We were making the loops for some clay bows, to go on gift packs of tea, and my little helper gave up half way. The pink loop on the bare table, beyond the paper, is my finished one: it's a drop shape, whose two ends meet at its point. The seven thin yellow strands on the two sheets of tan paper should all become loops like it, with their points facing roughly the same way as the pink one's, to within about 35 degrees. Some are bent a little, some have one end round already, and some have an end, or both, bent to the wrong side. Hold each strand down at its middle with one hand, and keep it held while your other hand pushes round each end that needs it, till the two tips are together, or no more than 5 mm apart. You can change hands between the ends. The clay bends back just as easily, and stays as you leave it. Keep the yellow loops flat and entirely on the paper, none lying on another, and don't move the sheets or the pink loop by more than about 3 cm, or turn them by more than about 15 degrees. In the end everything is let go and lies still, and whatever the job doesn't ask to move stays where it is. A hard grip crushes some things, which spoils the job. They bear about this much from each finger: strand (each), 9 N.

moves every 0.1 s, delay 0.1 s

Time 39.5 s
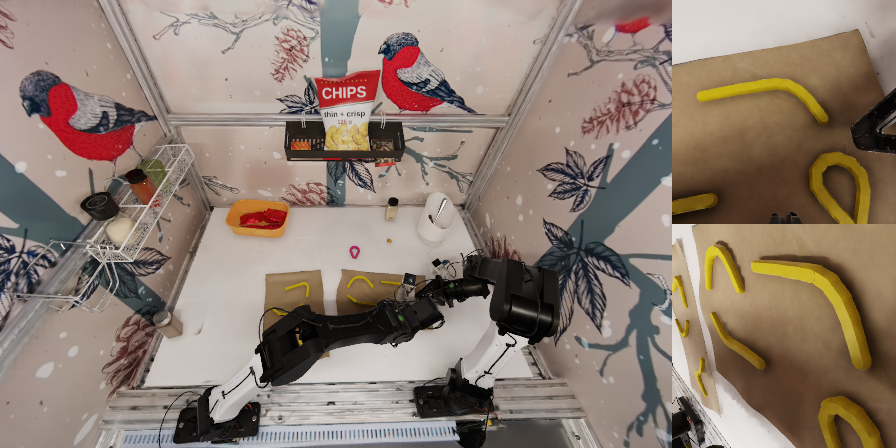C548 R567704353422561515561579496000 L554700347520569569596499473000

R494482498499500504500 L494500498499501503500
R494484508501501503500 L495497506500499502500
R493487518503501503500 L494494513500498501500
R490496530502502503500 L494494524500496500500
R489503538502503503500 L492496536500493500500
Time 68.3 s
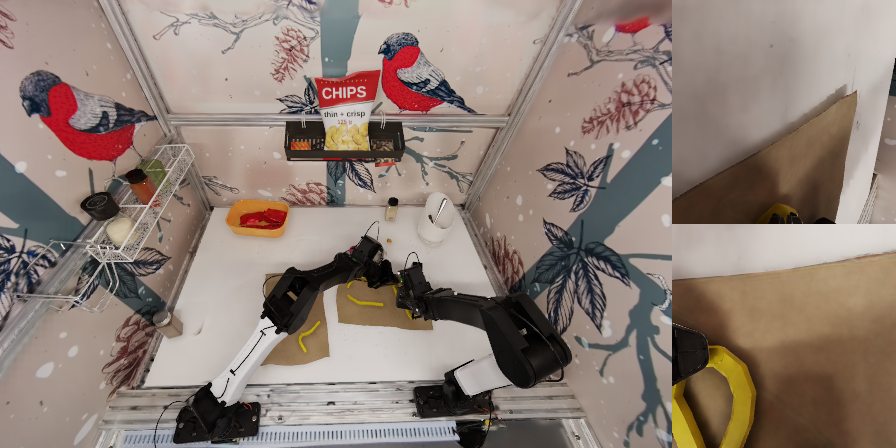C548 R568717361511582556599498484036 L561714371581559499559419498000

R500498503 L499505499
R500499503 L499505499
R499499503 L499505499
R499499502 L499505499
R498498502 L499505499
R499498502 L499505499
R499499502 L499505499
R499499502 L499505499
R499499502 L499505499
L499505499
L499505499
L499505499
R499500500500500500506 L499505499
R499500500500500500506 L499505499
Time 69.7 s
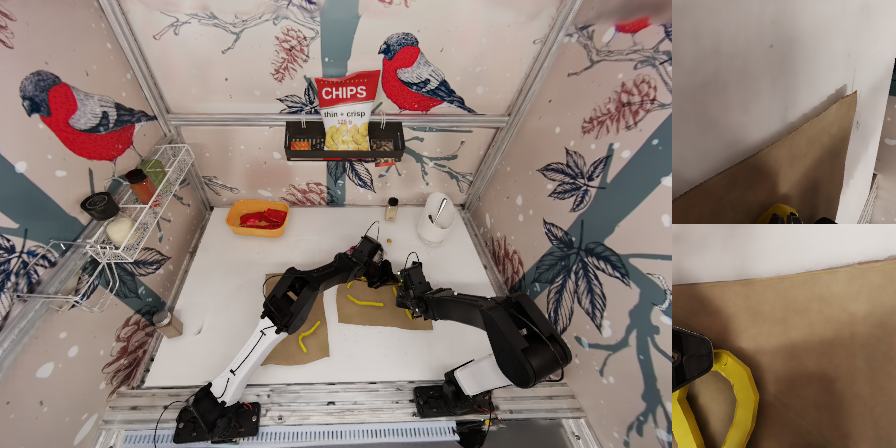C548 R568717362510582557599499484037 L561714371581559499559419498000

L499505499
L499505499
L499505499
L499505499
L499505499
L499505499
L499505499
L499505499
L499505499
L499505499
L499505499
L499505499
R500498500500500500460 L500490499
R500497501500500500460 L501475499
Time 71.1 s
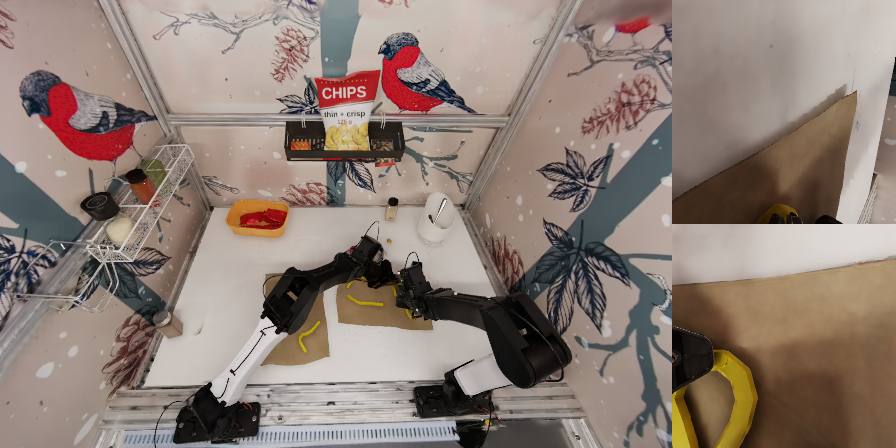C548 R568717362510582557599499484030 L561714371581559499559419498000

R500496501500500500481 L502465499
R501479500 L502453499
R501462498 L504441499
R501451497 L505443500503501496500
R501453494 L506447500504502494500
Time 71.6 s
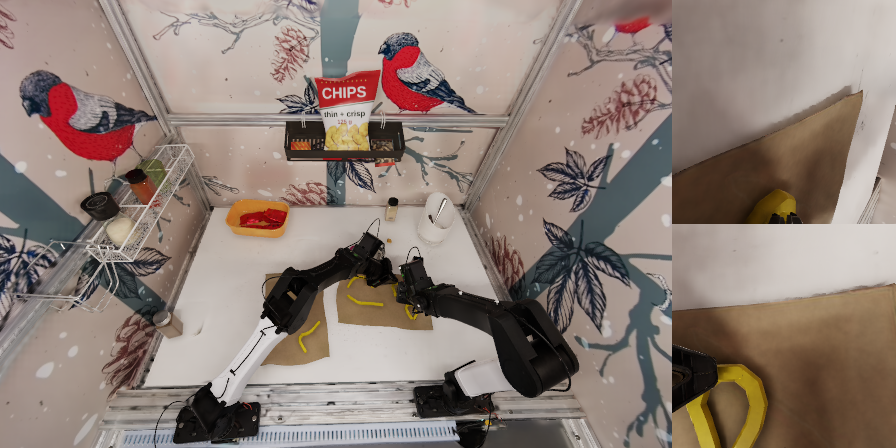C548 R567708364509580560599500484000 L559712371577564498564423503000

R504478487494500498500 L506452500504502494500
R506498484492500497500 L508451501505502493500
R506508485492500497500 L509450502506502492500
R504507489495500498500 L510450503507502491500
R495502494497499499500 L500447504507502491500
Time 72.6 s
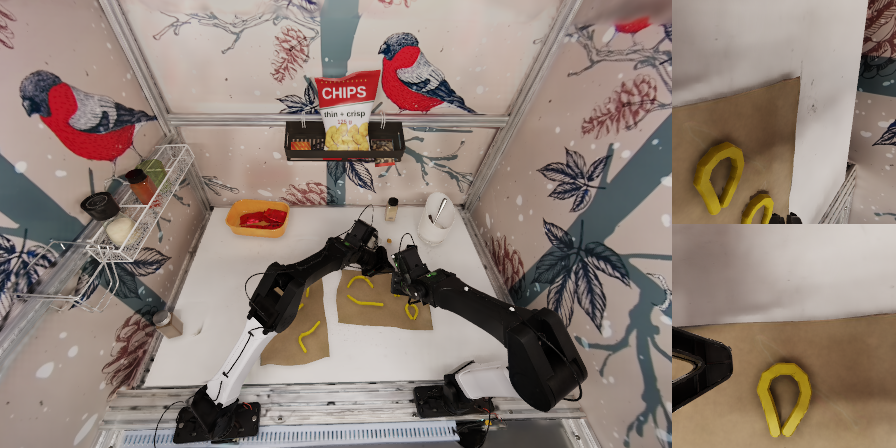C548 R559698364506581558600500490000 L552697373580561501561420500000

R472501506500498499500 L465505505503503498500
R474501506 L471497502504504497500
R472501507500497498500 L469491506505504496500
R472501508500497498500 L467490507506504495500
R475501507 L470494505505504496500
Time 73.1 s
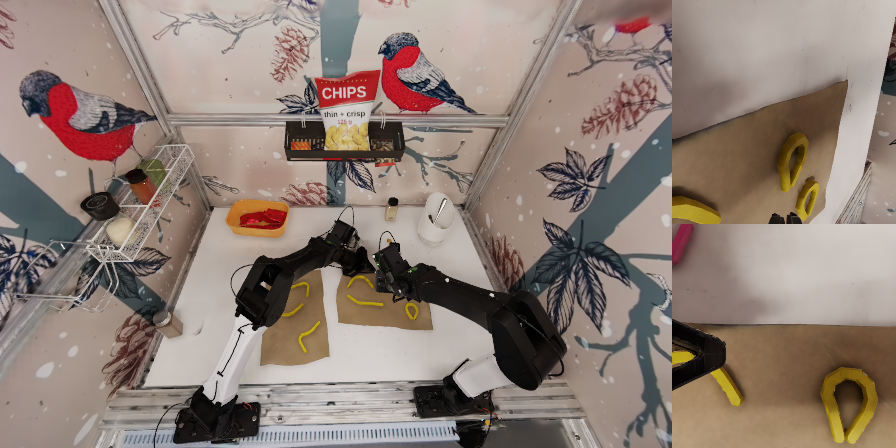C548 R546698367502582558600500496000 L537703375578562500562422502000

R480505506500499499500 L476505502503503497500
R487508504501500499500 L484511500502504498500
R489509505 L489515497501504498500
R489506506502500499500 L492514497501504498500
R490504506 L491516497500503499500
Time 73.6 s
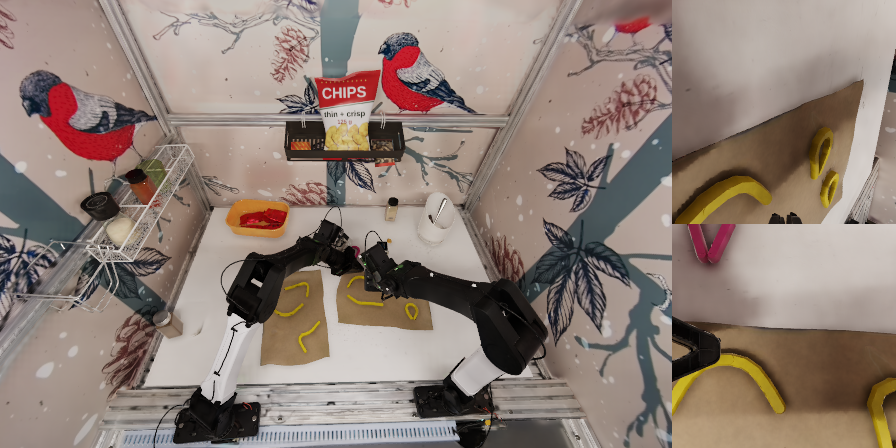C548 R539700368501582557600500499000 L529705377579562500562421500000

R494505505 L493517497
R497507503 L496517497
R499509502 L498518497
R501512500500500499500 L498519496
R503516497 L498522496
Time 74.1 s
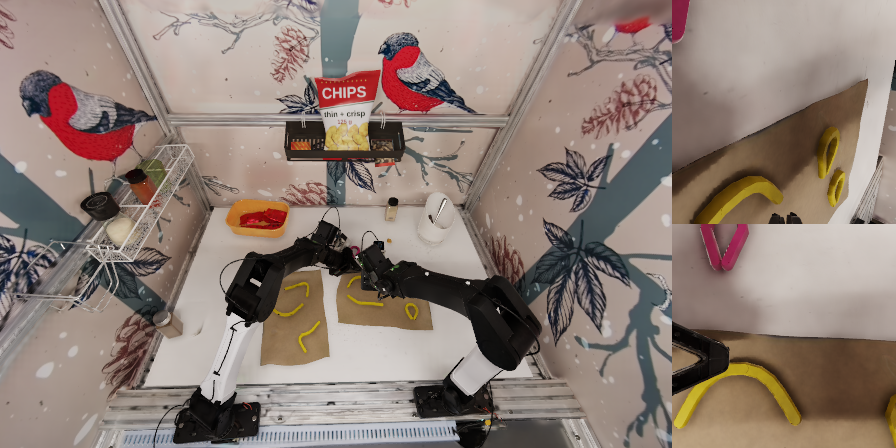C548 R537701370499581559600501500000 L527706378579561501561421498000

R504519495498500497500 L498524495497501499500
R504517495498500497500 L498524495497501499500
R503513497498500497500 L497523495497501500500
R503510497 L497520496497501500500
R503510497 L498519496497501500500
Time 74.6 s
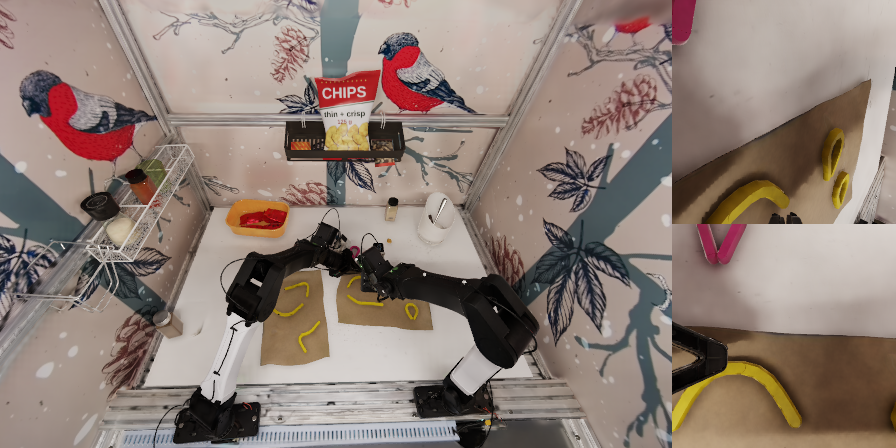C548 R537703370500581559600501500000 L527708378579561501561421497000

R503510497 L498519496497501500500
R503509497 L497519496496501500500
R503508497 L497517495496501500500
R503505497 L498510496
R502502499 L499502499
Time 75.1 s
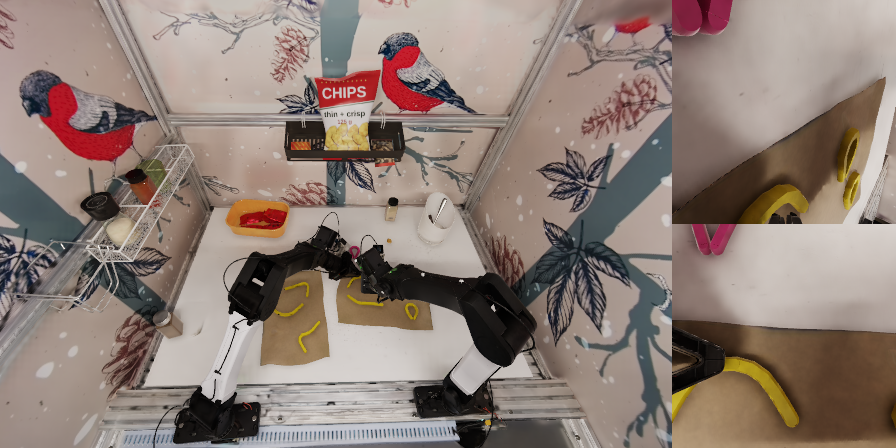C548 R537705369501582558600499500000 L527712377579561499561421499000

L501497501
L501497501
L501498501
L500498501
L500498501
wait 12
R499499506501500501500 L501498503
R498499513502500501500 L501498505502500500500
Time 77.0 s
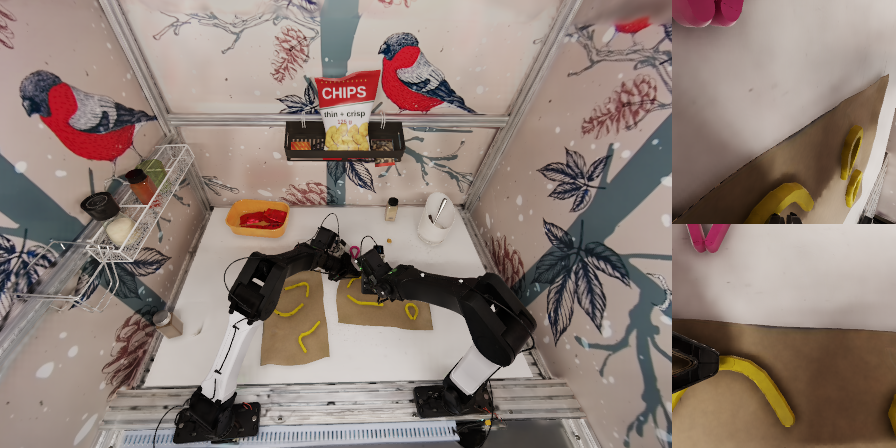C548 R538706369502581558600499499000 L527713376580560498560420499000

R500503521 L500503503
R502506528 L498511499499500501500
R502504529502500503500 L498514497
R500501527503499503500 L498517497
R498502519502498503500 L498516497
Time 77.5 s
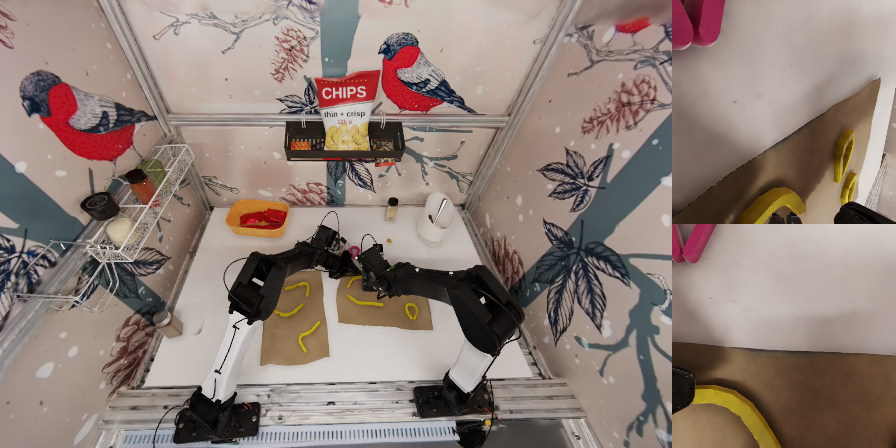C548 R540710374503582557600496499000 L527711378580560499560420497000

R497504513502499503500 L498516497
R498506510501499503500 L497514496
R498505508 L498513496
R500503506 L498513497
R500502504 L498513496
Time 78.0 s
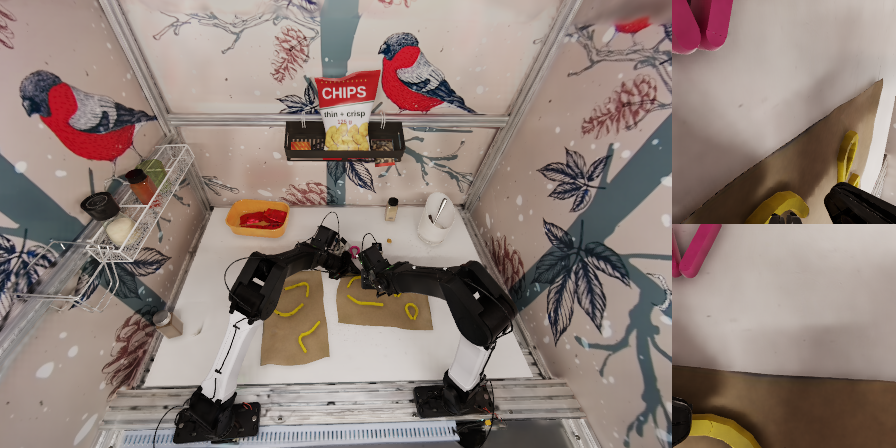C548 R539713377502581559600497501000 L527712378580560499560420497000

R501501503 L497512496
R501502502 L498509497
R501502501 L499505499
R501502501 L499505499
R501505501 L499505499
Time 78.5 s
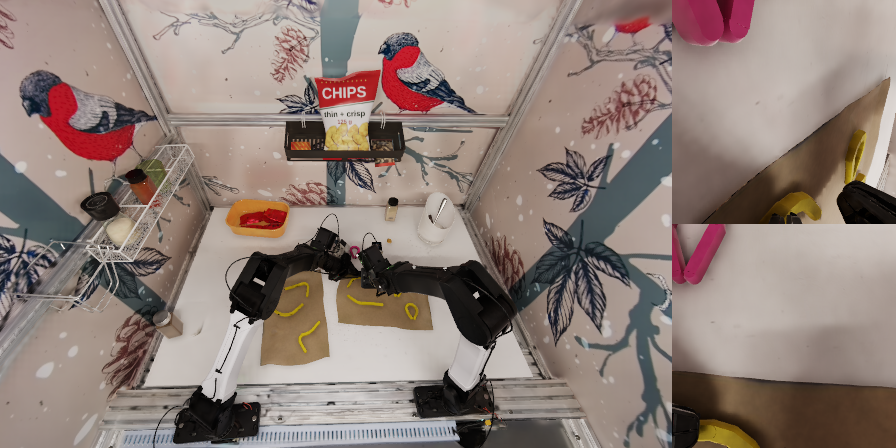C548 R539712378501581559600498501000 L527714377580560499560420498000

R501508500 L499505499
R501509499 L499505499
R500509500 L499505499
R499508501 L499505499
R499505502 L499504499
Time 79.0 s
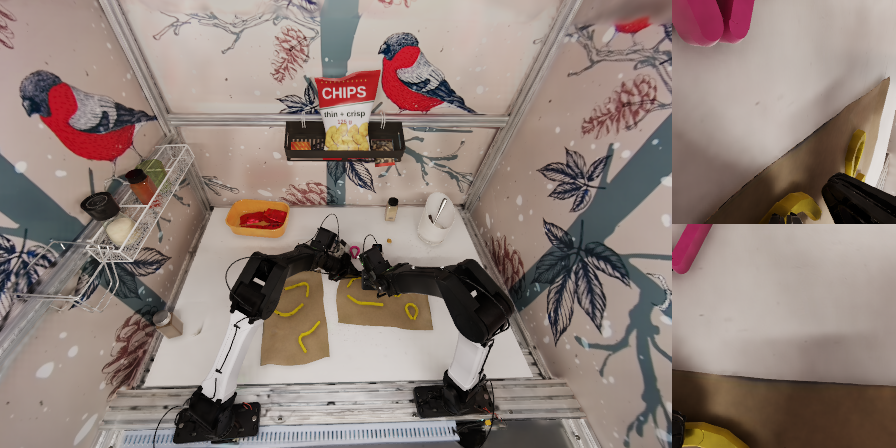C548 R539716378501581558600499501000 L527714377580559499559420498000

R500502501 L499504499
L499504499
L499504499
L499504499
L499504498
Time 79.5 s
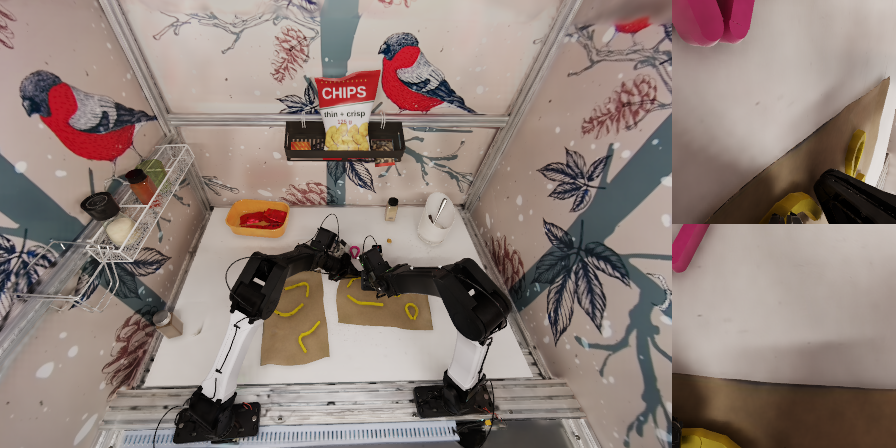C548 R539717378500581558600499501000 L527714377580559499559420498000

L499503498
L499504498
R498500494 L499503498
R496500489 L499503498
R496499490 L499503498
R497497492 L499503498
R497497492 L499503498
R497497492 L499503499
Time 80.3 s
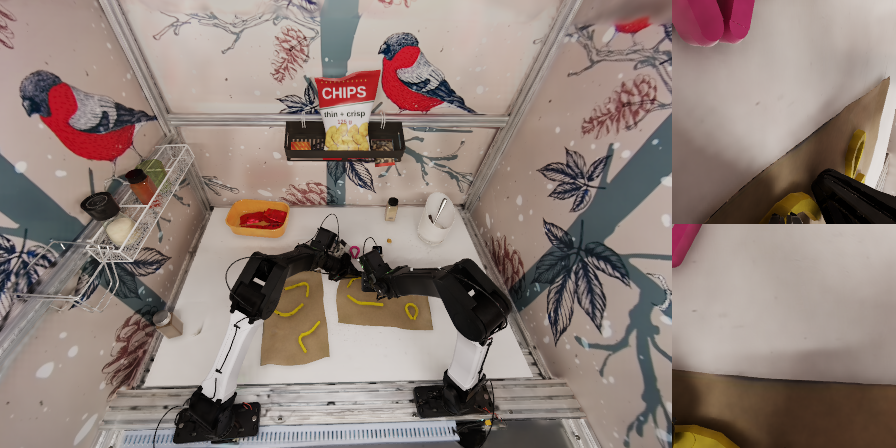C548 R540717378501581559600499500000 L527714377580559499559420498000

R497497493 L499503499
R498498493 L499503499
R498498494 L499503499
R500498497 L499503499
R497498495 L499503499
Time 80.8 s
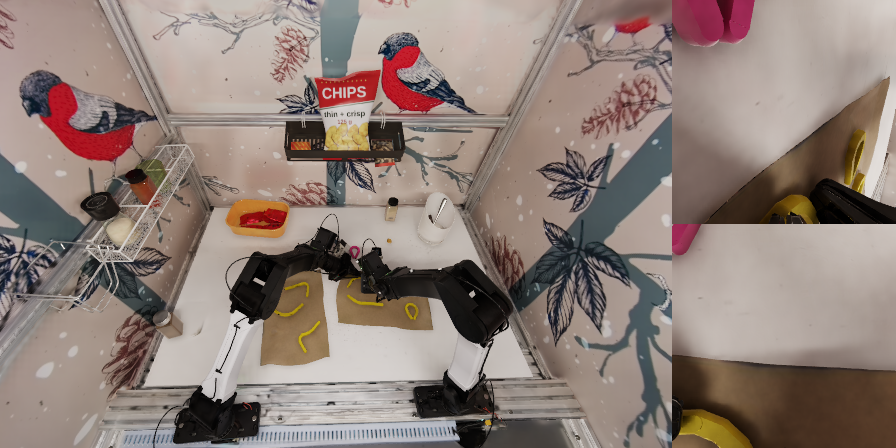C548 R539717376501581558600498501000 L527714377580559499559420498000

R495498494 L499503498
R494498493500500500514 L499503499
R495498495500501500508 L499503499
R499498497501501500511 L499503499
R500498497 L499503499
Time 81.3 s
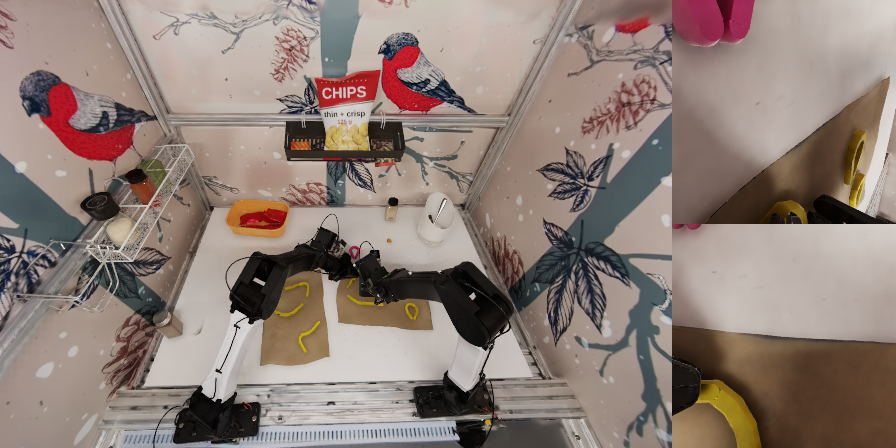C548 R537717372500582557600499501009 L527714377580559499559420498000

R502498496 L499503498
R502498495 L499503499
R502498495 L499503499
R503498495 L499503499
R502498499 L499503498
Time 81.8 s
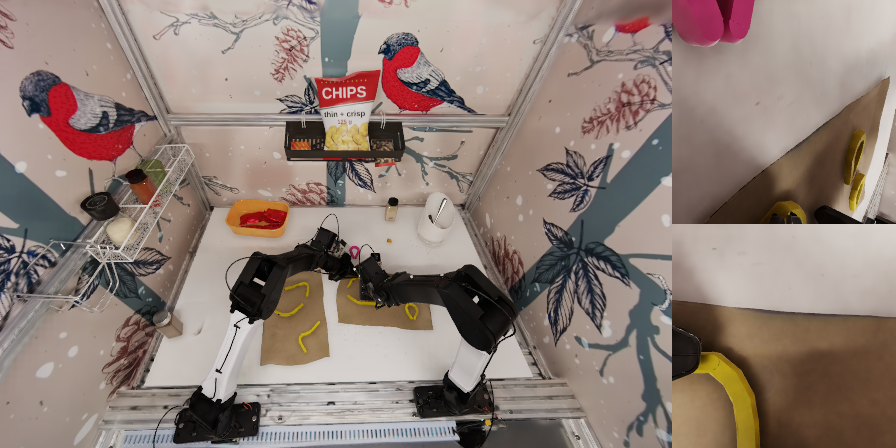C548 R537717369500582557600499501013 L527714377580559499559420498000

R502498502 L499503498
R501498504502501499540 L499503499
R501498504502501499540 L499503499
R501498504502501499520 L499503499
R501498504 L499503499
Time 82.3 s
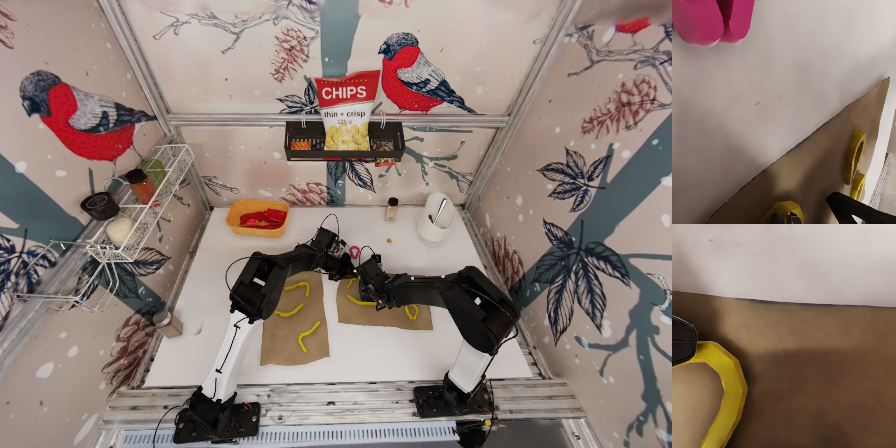C548 R538717368500582557600499501053 L527714377580559499559420498000

R500498504 L499503499
R500499503 L499503499
R499499503 L499503499
R499499503 L499503499
R498499502 L499503499
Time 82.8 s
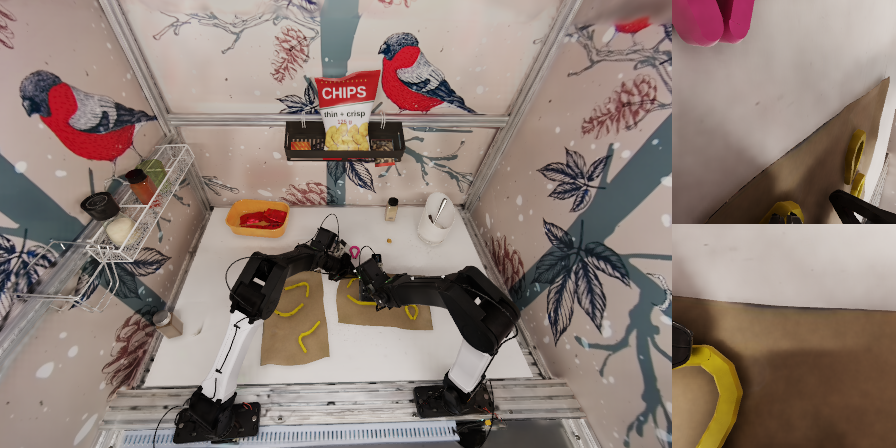C548 R538717369502582558600498500053 L527714377580559499559420498000

R498499502 L499503499
R499500502 L499503499
R499500502 L499503499
L499503498
L499503499
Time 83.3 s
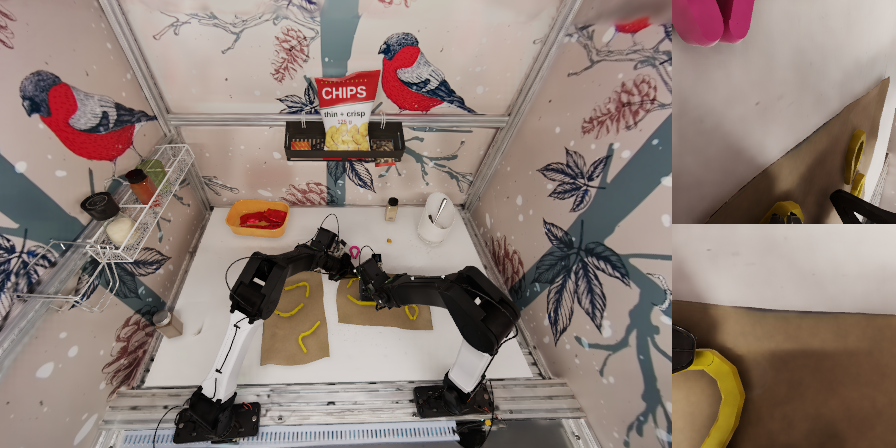C548 R538717369501581558600498500053 L527714377580559499559420498000

L499503499
R499499500500500500460 L500488499
R499497500500500500460 L501473498
R500497500500500500466 L501465498
R500479500499500500486 L501452500
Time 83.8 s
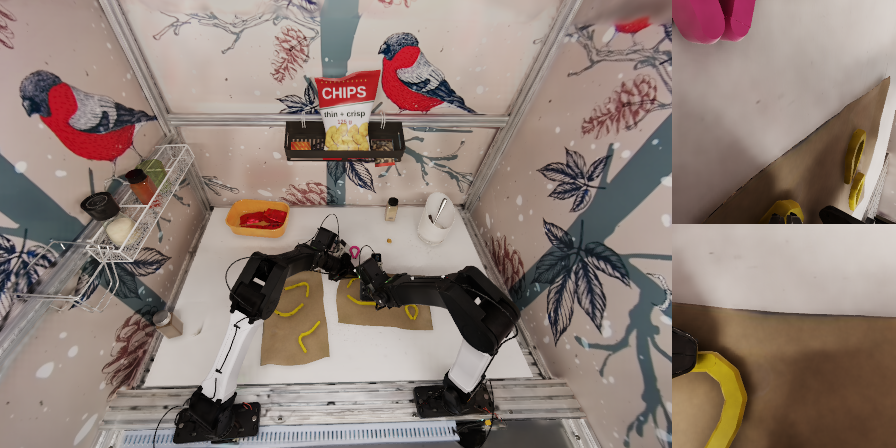C548 R538716369501581559600499500008 L527714377580560498560420499000

R501462499 L501440501
R499459500499499504500 L501435501507499500500
R500465499499498509500 L502429501513498500500
R500484497494495513500 L502433499518497503500
R499496499489493516500 L501443494521496507500
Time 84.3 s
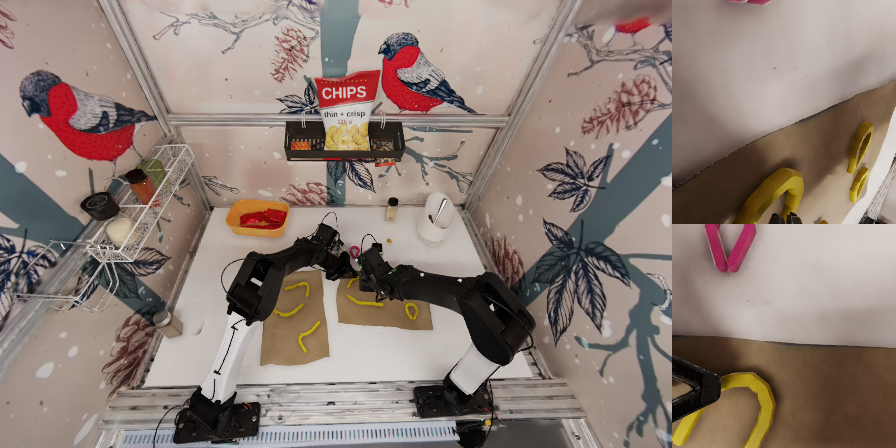C548 R535704372496580560600505501000 L524710375573568498568427504000

R496503500487491518500 L500455493521496510500
R490504500486489520500 L498463495521495512500
R485503500486487522500 L498464499522494513500
R484504499486486522500 L496462501523493513500
R484505498486486522500 L497459503523493513500
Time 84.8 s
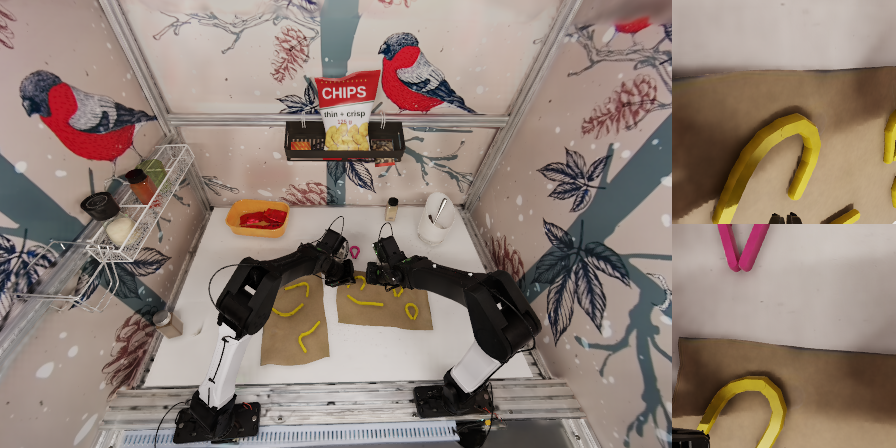C548 R535705374476584549596526503000 L520710367556583510583444498000

R484504498486486523500 L498458504523492512500
R484502499486487524500 L498459506523492512500
R484500499486487524500 L497461506522491513500
R484499498487487524500 L498465508522491513500
R483498497487487525500 L499468509521490513500
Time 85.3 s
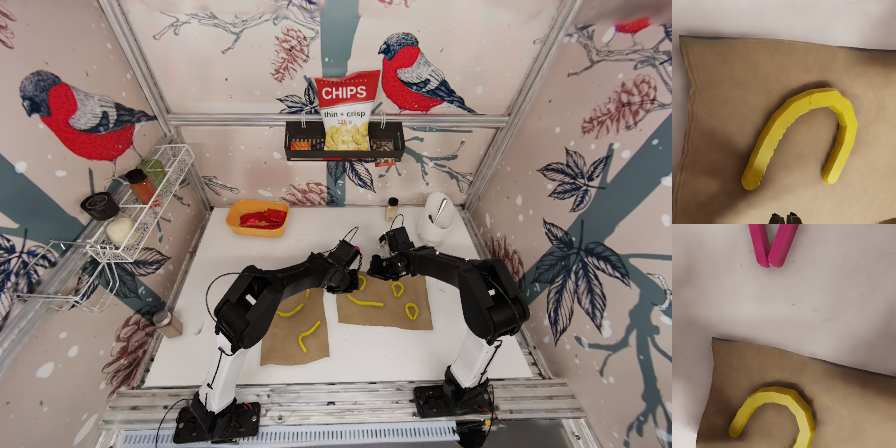C548 R532707377451581533586550506000 L517712364531591528595469493000

R484498497486487525500 L499466510521490513500
R485497498486487525500 L499465510520489513500
R485496498486487526500 L500465511520489513500
R485495496487488526500 L502466512520489512500
R487500494490490520500 L500473510515491508500
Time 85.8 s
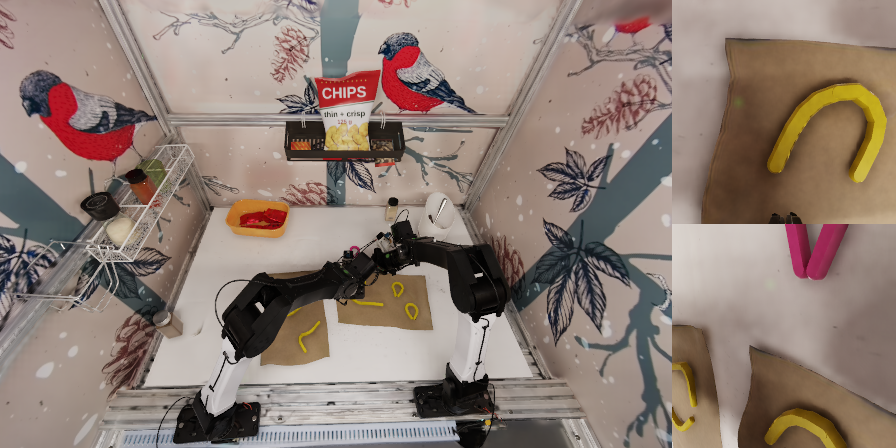C548 R527708381429569516570571505000 L515711363506589545600496496000

R489503493493493514500 L498478508511493503500
R492502492495495510500 L499477509508495498500
R494502492496496508500 L503475510507496495500
R496503493497497506500 L505476508506497494500
R497504493498497505500 L506476508505497494500
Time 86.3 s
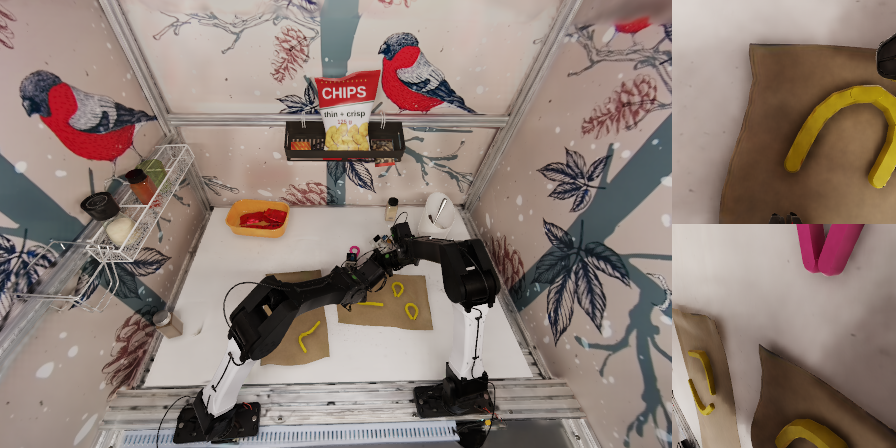C548 R524710381422562508562578503000 L513711363495586551600507499000

R498506493498497505500 L506476507505497494500
R498507492497497505500 L507476507505497493500
R499509490497497505500 L507477507505498493500
R499506490497497505500 L508477507505498494500
R499504490497497505500 L508478507505499494500
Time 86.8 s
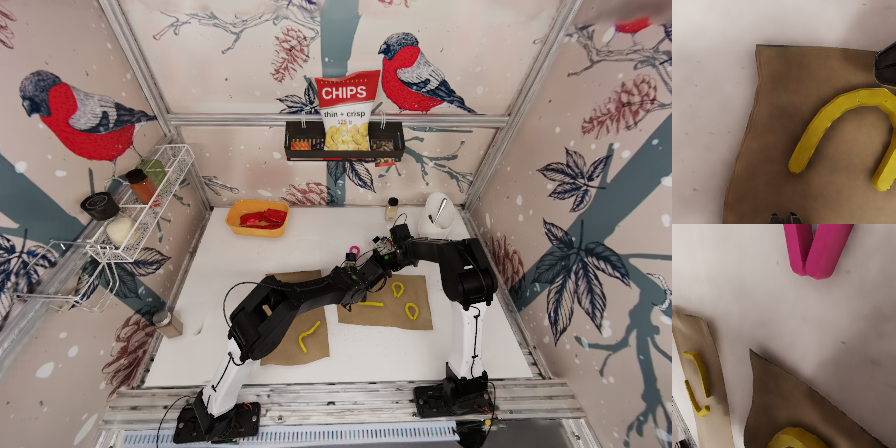C548 R524712381421561507562579503000 L512711363494585552600506501000

R499503490497498505500 L507480506504500495500
R499503490497498504500 L505487504503500496500
R499503490497498504500 L503495502
R499503489496498504500
R499502491497498504500 L500503500
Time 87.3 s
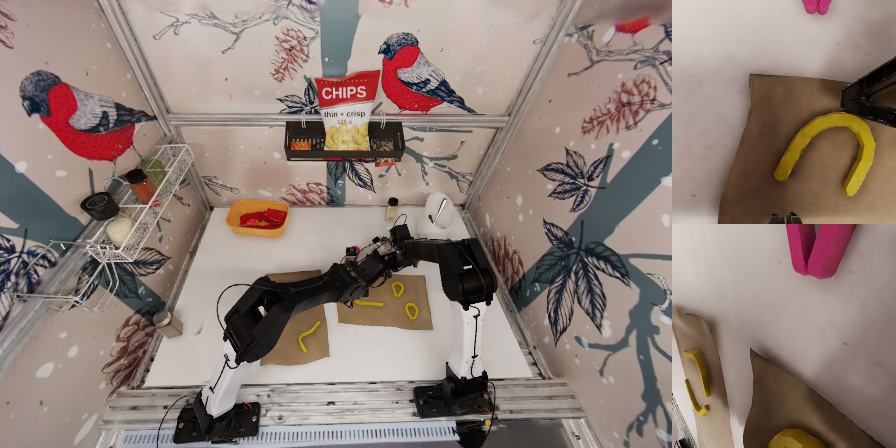C548 R524712380421560507561579503000 L515705365498583555600501502000

R500502494498499503500 L500503499
R501501496 L499503499
L499503499
L499503499
L499503499
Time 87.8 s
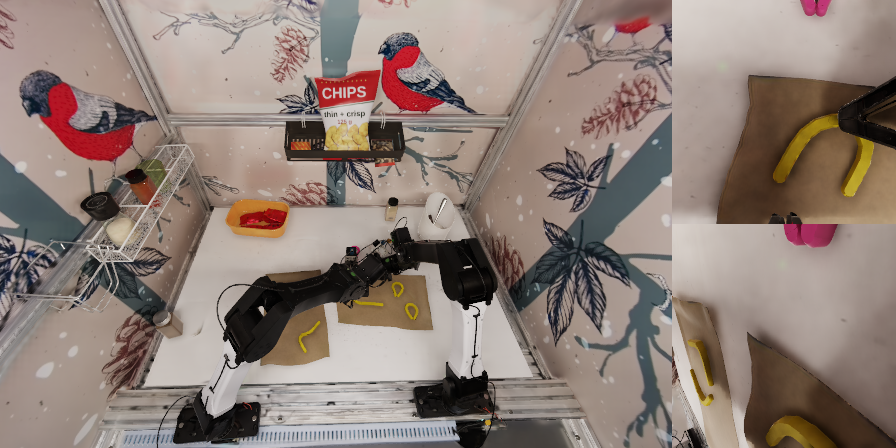C548 R524713378419558504558581502000 L515705365498583556600501502000

L499503499
L499503499
L499503499
L499503499
L499503499
L499503499
L499503499
L499503499
L499503499
L499503499
L499503499
L500502500
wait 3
R501501502 L501500507
R502503503 L502499514501500499500
R502504502 L500503524
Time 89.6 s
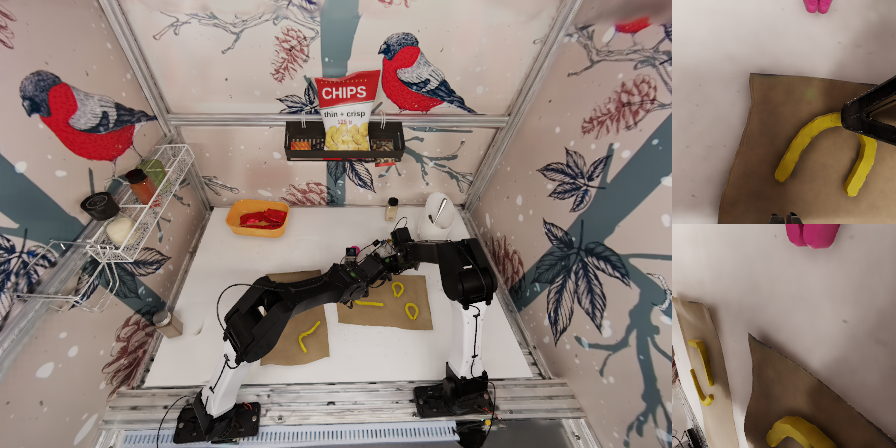C548 R524713378419558504558581502000 L514705365498583556600501502000

R501506502 L498508531
R500506501 L500508525500500499500
R500508501 L502507519
R500510500 L505505515
R500509500 L505508513500502499500
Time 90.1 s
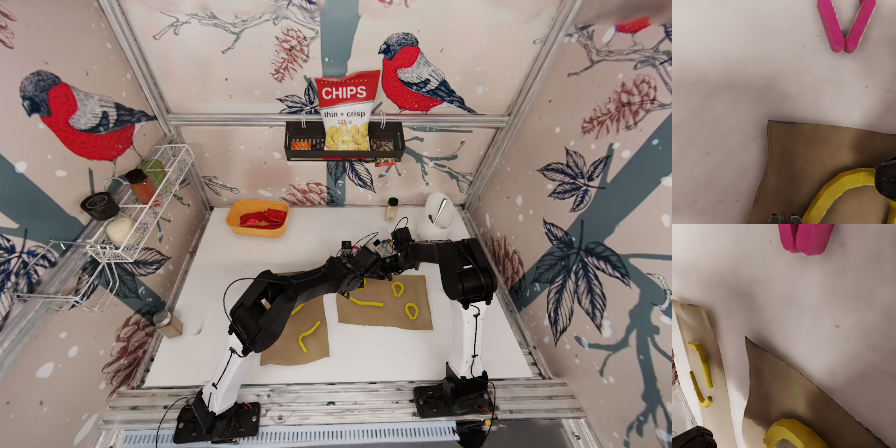C548 R524713379419558505558581502000 L512708374496583556600501505000

R500508500 L503512510
R500506500 L501514507499501500500
R500505500 L502511504
R500505500 L502509501498502500500
R500505499 L502507501
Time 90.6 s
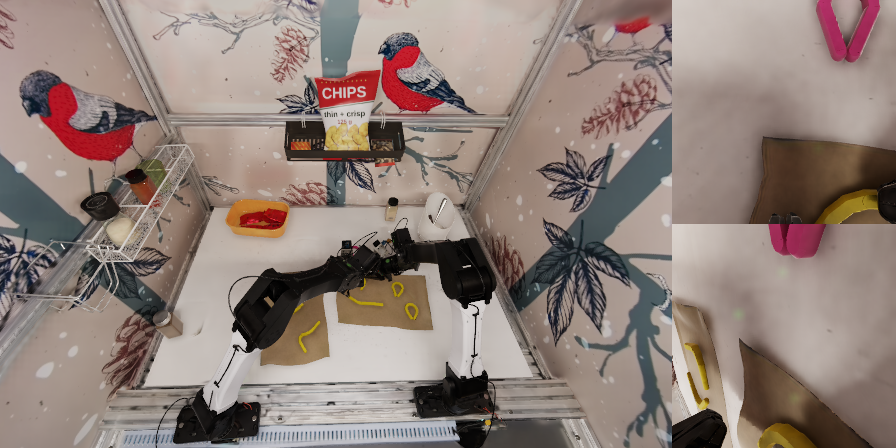C548 R524714379419558505558581502000 L512711376496583556600501505000

R500504500 L502506501
R500503500 L501506501
R500503500 L501505501
R500503500 L501508501
R500503500 L501511501
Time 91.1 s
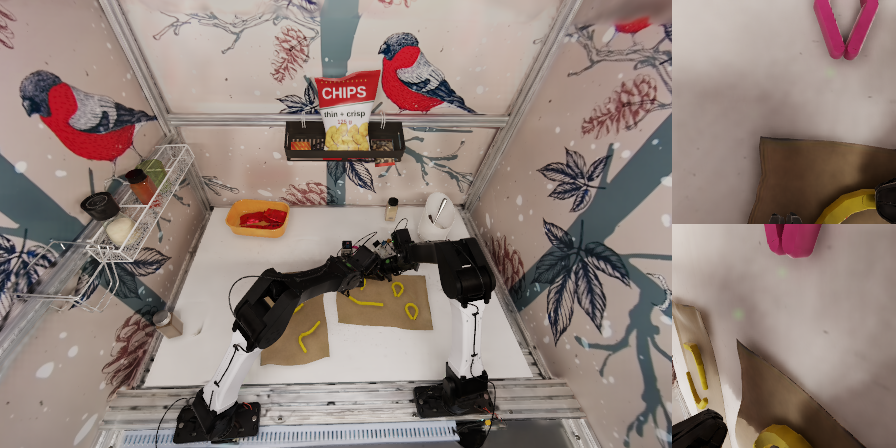C548 R524715379418557505558582503000 L512711376497583556600501504000

R500502500 L501510501
R500502500 L501510500
R501502500 L500511499
R501502500 L500510499
R501502500 L499508498
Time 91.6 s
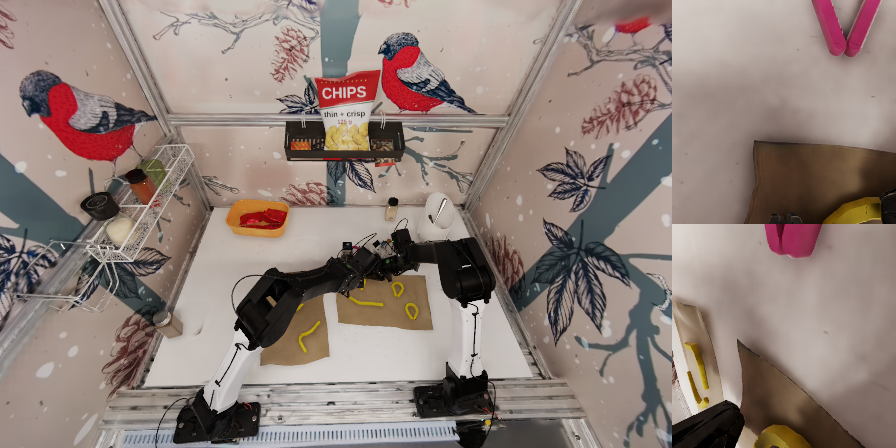C548 R524715379418557505557582503000 L513714377498583556600501503000

R501502500 L499506499
R501502500 L499504498
R501502500 L499504498
L499504498
L499503498
